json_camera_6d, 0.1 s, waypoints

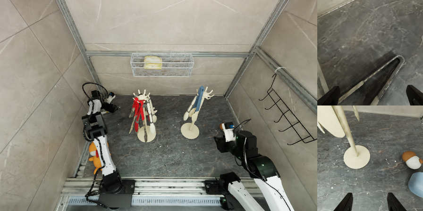R 339 179 707, -12 -18 98, 99 -12 10, 50. L -394 12 1090, 24 12 96, 89 38 -27, 93. Camera 885, 1 -64 -77
{"right": {"position": [0.339, 0.179, 0.707], "rotation": [-0.098, -0.976, -0.193, 0.988, -0.118, 0.095], "gripper": 0.050}, "left": {"position": [-0.394, 0.012, 1.090], "rotation": [0.398, -0.917, 0.015, 0.886, 0.380, -0.266], "gripper": 0.093}}

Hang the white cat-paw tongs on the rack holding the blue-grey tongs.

{"right": {"position": [0.340, 0.185, 0.698], "rotation": [-0.108, -0.977, -0.182, 0.986, -0.129, 0.109], "gripper": 0.050}, "left": {"position": [-0.391, 0.030, 1.107], "rotation": [0.386, -0.922, 0.037, 0.889, 0.361, -0.283], "gripper": 0.094}}
